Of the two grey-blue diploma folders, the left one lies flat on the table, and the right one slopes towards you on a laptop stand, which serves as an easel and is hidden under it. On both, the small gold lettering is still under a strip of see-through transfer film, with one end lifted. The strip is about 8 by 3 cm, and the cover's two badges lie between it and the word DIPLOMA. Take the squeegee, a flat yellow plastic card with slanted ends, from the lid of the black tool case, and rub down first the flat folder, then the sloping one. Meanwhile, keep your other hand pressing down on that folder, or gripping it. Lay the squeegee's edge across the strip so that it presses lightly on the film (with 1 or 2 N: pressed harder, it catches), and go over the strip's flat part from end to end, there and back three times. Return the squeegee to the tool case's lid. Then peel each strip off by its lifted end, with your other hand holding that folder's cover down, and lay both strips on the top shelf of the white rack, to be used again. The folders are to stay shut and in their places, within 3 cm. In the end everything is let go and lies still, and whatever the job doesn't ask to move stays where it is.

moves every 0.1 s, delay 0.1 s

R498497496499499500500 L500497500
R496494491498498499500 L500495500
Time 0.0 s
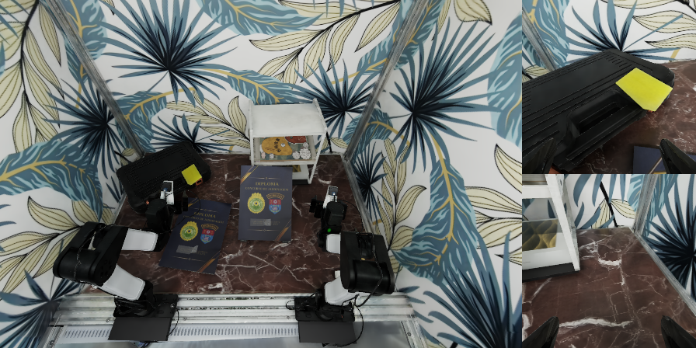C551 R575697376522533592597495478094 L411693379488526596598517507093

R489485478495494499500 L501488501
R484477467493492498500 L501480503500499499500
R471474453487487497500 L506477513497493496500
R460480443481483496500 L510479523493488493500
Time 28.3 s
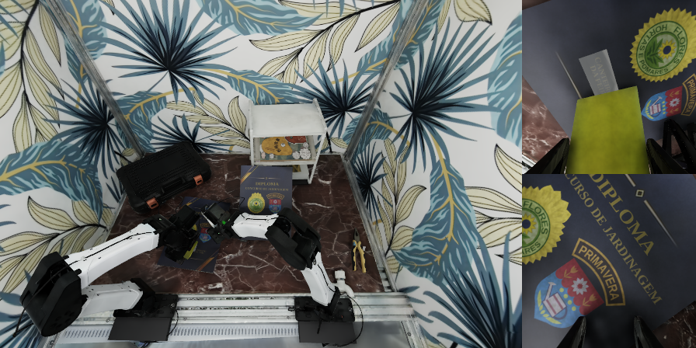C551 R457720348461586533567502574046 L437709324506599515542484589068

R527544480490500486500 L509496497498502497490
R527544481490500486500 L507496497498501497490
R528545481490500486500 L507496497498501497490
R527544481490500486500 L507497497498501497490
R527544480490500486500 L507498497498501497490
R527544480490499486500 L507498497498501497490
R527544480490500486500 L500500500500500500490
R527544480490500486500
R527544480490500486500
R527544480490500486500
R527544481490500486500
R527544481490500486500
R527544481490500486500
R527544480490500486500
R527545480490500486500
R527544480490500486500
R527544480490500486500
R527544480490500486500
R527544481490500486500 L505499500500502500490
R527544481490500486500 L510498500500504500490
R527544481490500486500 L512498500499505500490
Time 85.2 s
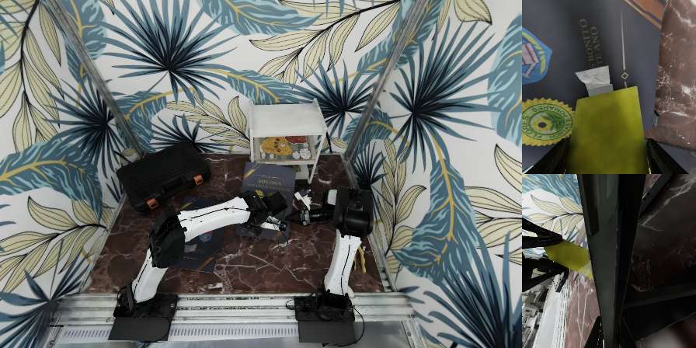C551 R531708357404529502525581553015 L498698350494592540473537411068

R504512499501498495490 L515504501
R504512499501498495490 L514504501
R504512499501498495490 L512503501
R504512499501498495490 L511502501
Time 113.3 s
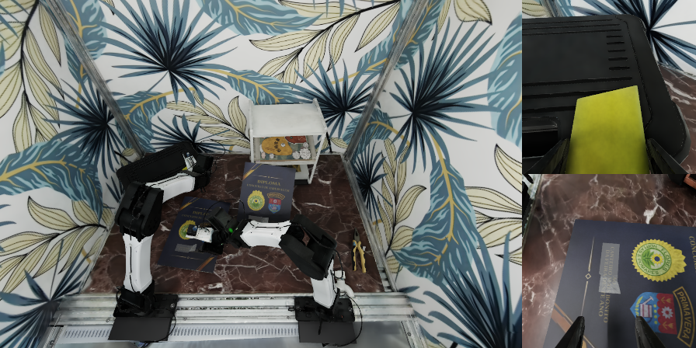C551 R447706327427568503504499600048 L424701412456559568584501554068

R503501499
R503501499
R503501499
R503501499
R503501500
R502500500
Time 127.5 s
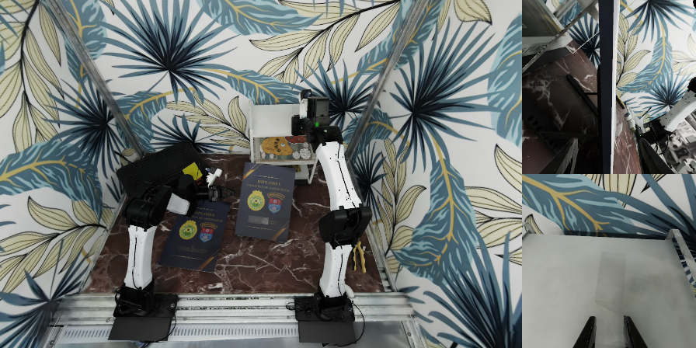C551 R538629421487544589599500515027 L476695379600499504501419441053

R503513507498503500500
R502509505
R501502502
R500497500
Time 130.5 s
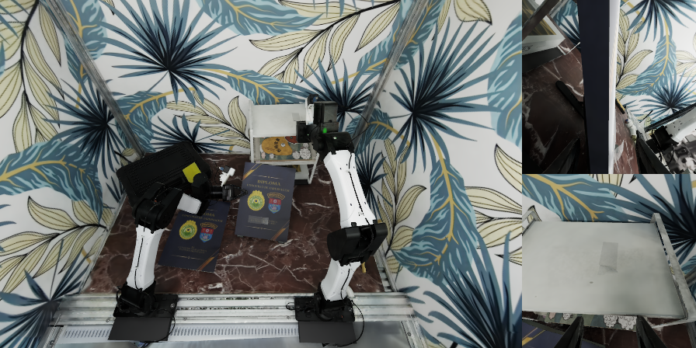C551 R542626403490548587599500512050 L491694379600499502501419441049

R497531436508476488500 L513501506
R493541444511468484500 L510502505
R489548448513462482500 L507502504500499500487
R484549448515457481500 L505501504501500500487
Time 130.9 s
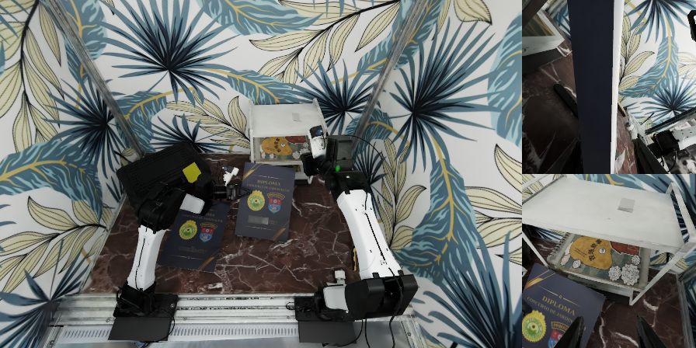C551 R544639379478548585595490531050 L494694380600499503501419441043

R481547447516455480500 L504501504501500500479
R479547445517453480500 L504501504501500500486
R476548448516454480500 L504501503501500500482
R474551450515455481500 L504500503501500499489
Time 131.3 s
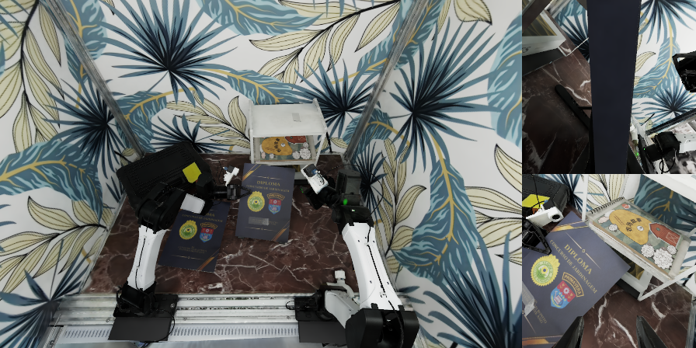C551 R542657362455548576573470562050 L494694380600500503502419442019

R470553457513457482500 L503500501501500499491
R470554462512460484500 L500505500501498500493
R468552470510464486500 L499504498501497500493
R468551477509467487500 L499504496501496500493
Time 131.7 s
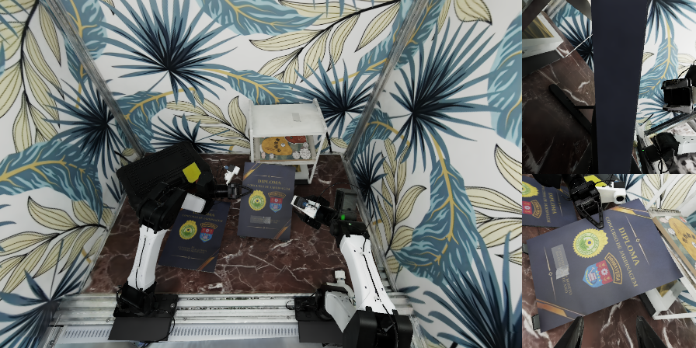C551 R535676349437551558535451580050 L495693381600499503501419442017

R465548484508470489500 L498504493501495501490
R467546488508473490500 L498503491501494501490
R472539490507478492500 L498503491501494501490
R476534492506481493500 L498503491501494501490
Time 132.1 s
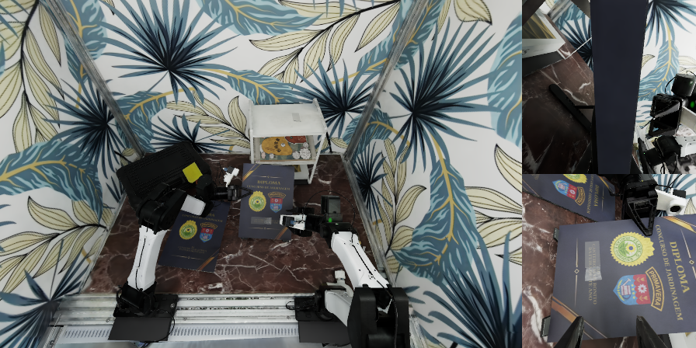C551 R527689346429556544509445583050 L495693379600498507502419442017

R483525494505487494500 L498502493501496501490
R489520494503490495500 L498502494501496502490
R495515493501494497500 L498501496501498502490
R497513493499497498500 L498502497
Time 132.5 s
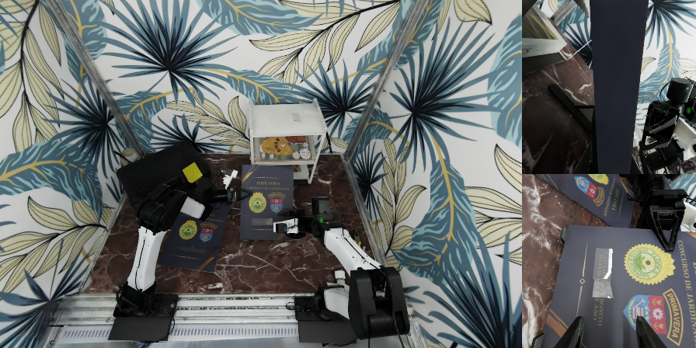C551 R522694346427557538495440580050 L495694378599498510504419442017

R498511492498498499500 L498502497
R498511490497498499500 L498502497
R498511490496498499500 L499502498
R498511490496498500500 L499502498
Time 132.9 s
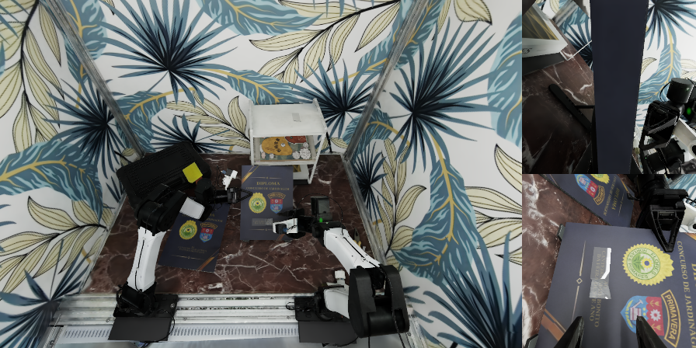C551 R521695346427557538493438578050 L495693377599498511505419442017

R499510491496499500500 L499503499
R499508493496499500500 L499503499
R499503496 L499503500
R499501498 L499503500
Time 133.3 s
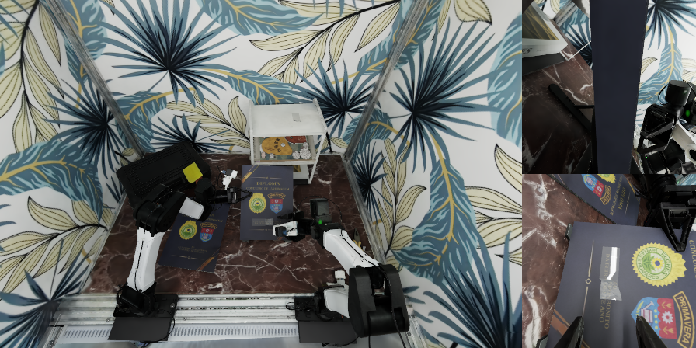C551 R521697345427558536492440580050 L495693377599499511506419441017

L499503500
L500503499
L500503499
R499498500 L500503499
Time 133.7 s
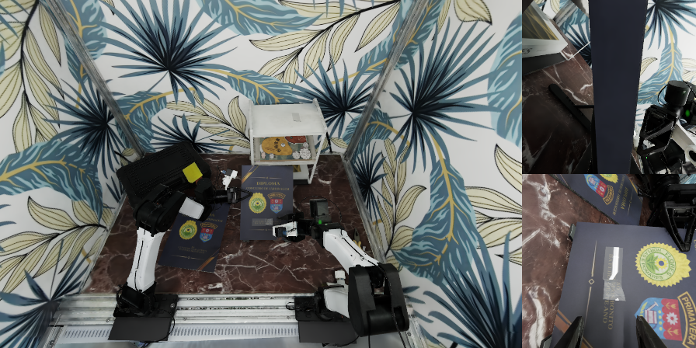C551 R521698344427559535492441581050 L495693377599499511506419441017

R499498501 L500503500
R499498501 L500503500
R499498501 L499503500
R499498501 L499503500
R499497501 L500503500
R499498501 L500503499
R499498501 L500503499
R500498501 L499503500
R500498501 L499503500
R500498501 L500503500
L500503499
L500503499
L499503500
R499501502 L499503500
R498502503 L499503500
R496507507501499500500 L500503500
R493512511 L500503500
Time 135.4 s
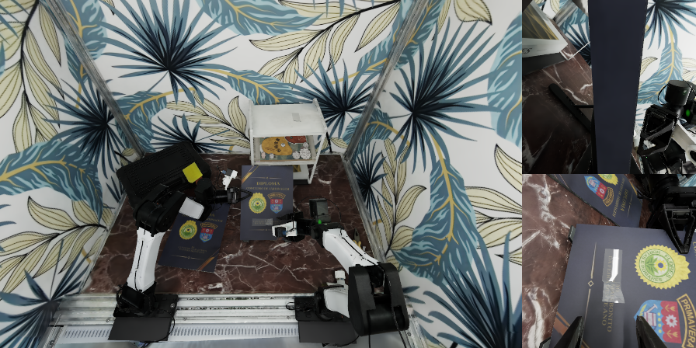C551 R520698344427558535491441580050 L495693377599499511506419441017

R490517516500498501500 L500503500
R488518519 L500503500
R488515519 L500503500
R487510516503500501500 L500503500
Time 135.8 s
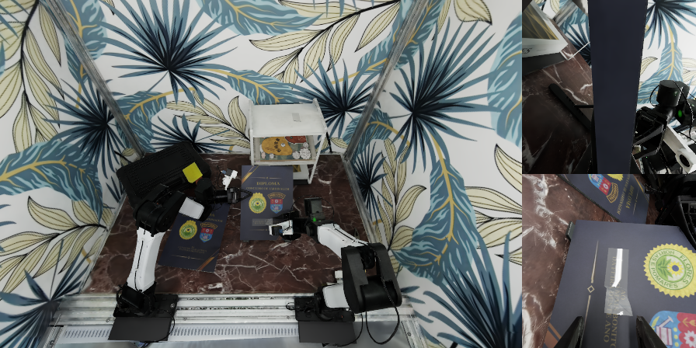C551 R517704347426559531489443582050 L495693377599499511506419441017

R490506513504500501500 L499503500
R492505512503501500500 L499503500
R496504509502502499500 L499503500
R498504507501503499500 L500503500
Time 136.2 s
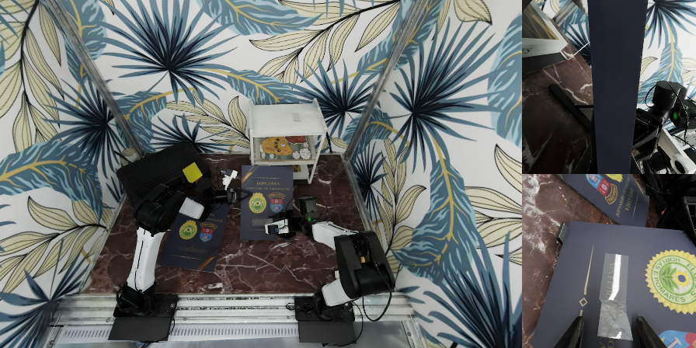C551 R514706350424557530488442580050 L495693377599499511506419441017

R501504506501503499500 L500503500
R502505505500503498500 L500503500
R502505503500503498500 L500503500
R503505503500503498500 L500503500
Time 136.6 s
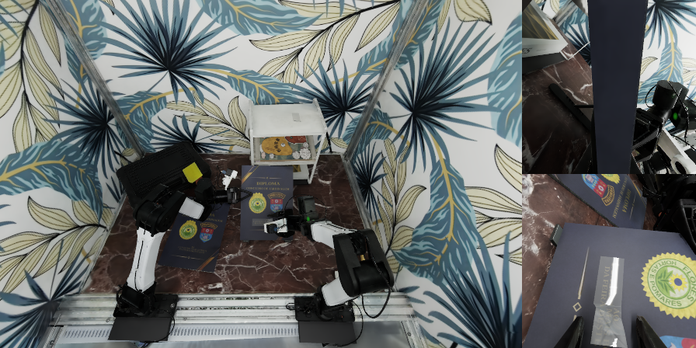C551 R513706351423556531489440580050 L495693377599499511506419441017

R503505503500502498500 L499503500
R503506502499502498500 L499503500
R503506501 L499503500
R502504501 L500503500
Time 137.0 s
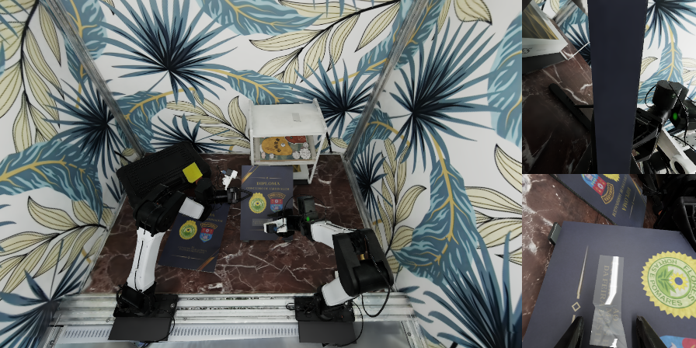C551 R513707351424557532489441580050 L495693377599499511506419441017

R502502500 L500503500
L500503500
L500503500
L499503500
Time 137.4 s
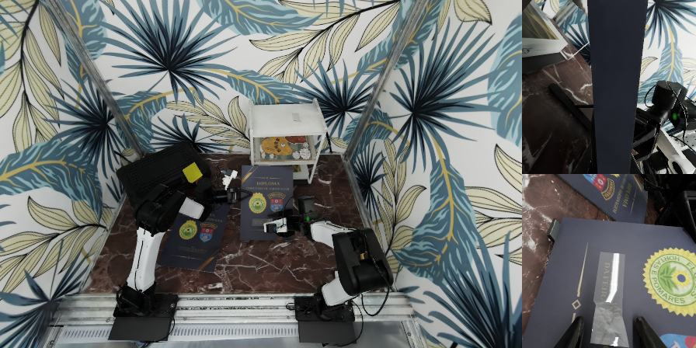C551 R513707352425557533490441580050 L495693377599499511506419441017

R500501499500500500472 L499503500
R500501500500500500472 L499503500
R500501499500500500484 L500503500
R500501499500500500495 L500503500
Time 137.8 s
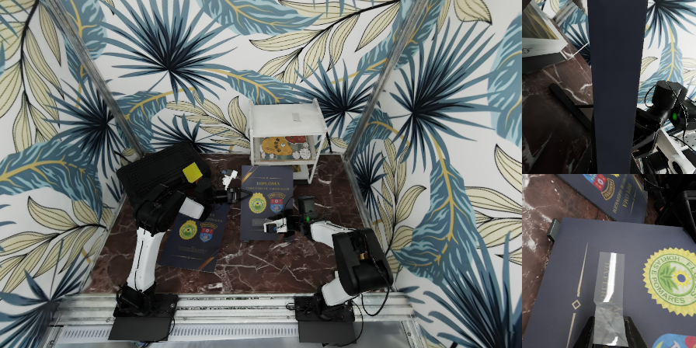C551 R513707352425557533490441580028 L495693377599499511506419441017

R500501499500500500495 L500503500
R500501499500500500495 L500503500
R500500499500500500505 L499503500
L499503500
R500499498500501499500 L499503500
R500498497500502498500 L500503500
R500496497500502497500 L500503500
R500495496500503496500 L500503500
R500494495500503495500 L499502500
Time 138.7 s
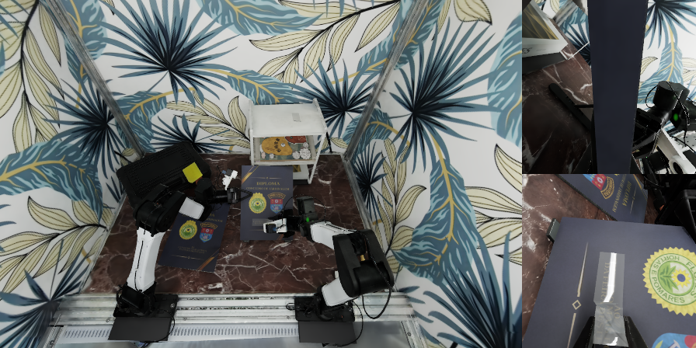C551 R513707352426558534490441580027 L495693377599499511506419441017

R500493493500503495500 L500503500
R502491492499503496500 L499503500
R503489490499503497500 L500503500
R505489488499502498500 L499502500
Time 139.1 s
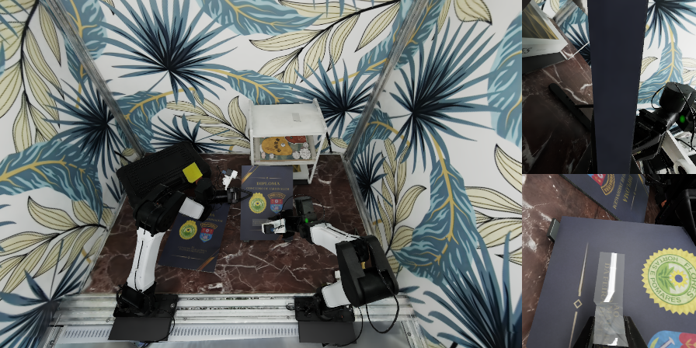C551 R513705351430561537490441580027 L495693377599499511506419441017

R505491486499501498500 L500503500
R505493487 L499502500
R504494488498501498500 L500503500
R503496491 L500503500
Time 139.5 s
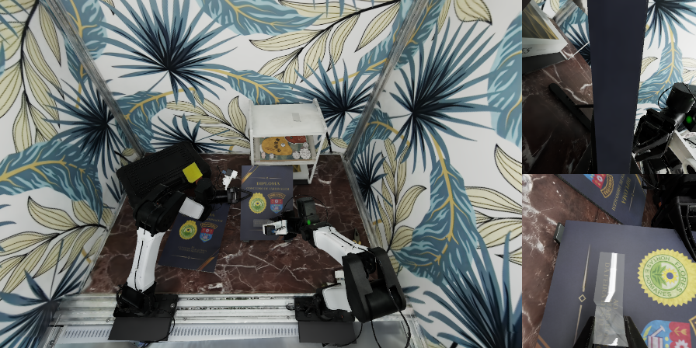C551 R515702348431562538490440580027 L495693377599499511506419441017

R503497492 L500502500
R502499493 L499502500
R501498495 L499503500
R500498496 L499503500
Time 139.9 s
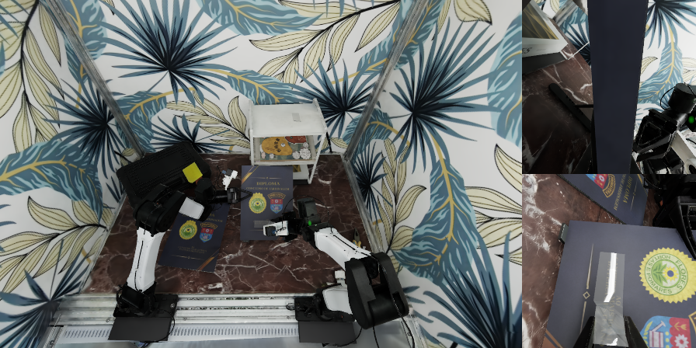C551 R515702347432563538490441580027 L495693377599499511506419441017

R500497497 L500502500
R500497497 L500502500
R500497497 L500502500
R500497498 L499502500
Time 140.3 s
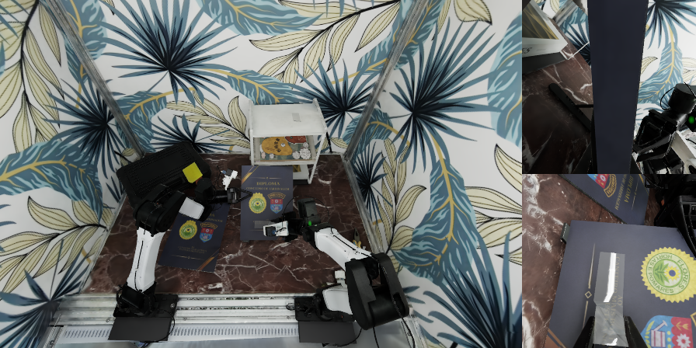C551 R516702346432563538490442581027 L495693377599499511506419441017

R500499498 L499502500
L499503500
L500502500
L500503500
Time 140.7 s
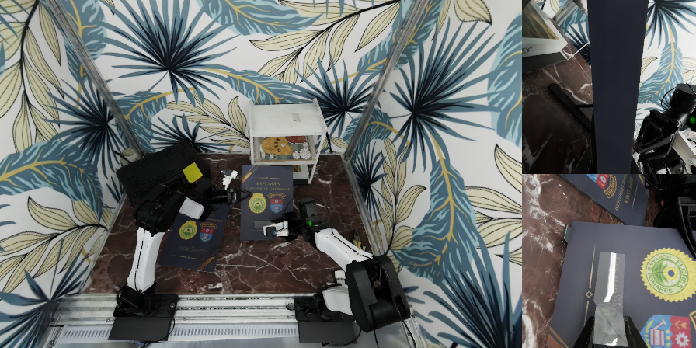C551 R516701346432564537490442581027 L495693377599499511506419441017

L500502500
L499502500
R503496499500501501500 L499502501500499500538
R507492498 L499502500500500500538
R519483494499505504500 L500498501499500499525
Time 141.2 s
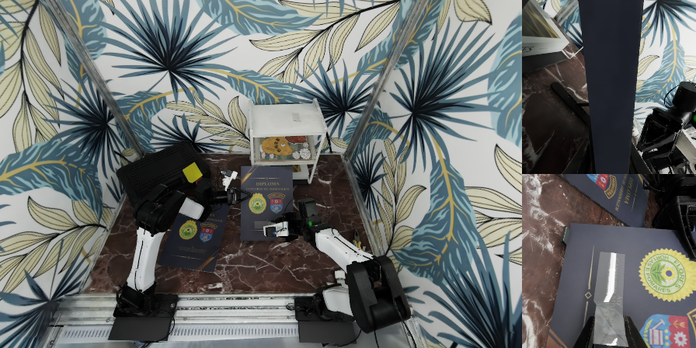C551 R516701345432563538490442581027 L494695377599501511507420440040

R529476491498508506500 L501491503498500497500
R538461489497513511500 L501489502498500497500
R539453485494515515500 L501488502498500497500
R527442493492521521500 L492489501
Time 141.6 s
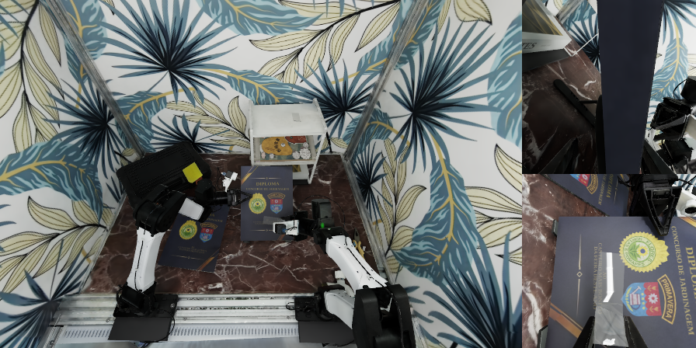C551 R526691344435559548504440580027 L494696376599502511508420441053

R514431504491525525500 L483488500
R499424515490529529500 L473489497
R495423524489533531500 L464487496
R495424533489536531500 L461482495501501497500
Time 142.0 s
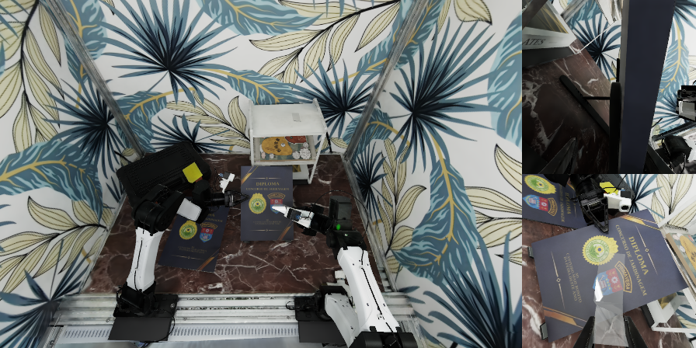C551 R531671346437547562536447577027 L489698376599503513510418443053

R499423542490539531500 L462478493503502496500
R505421552492541529500 L463476491504502496500
R508421559493541528500 L463477490503502497500
R511425566494539526500 L465469490503497497522
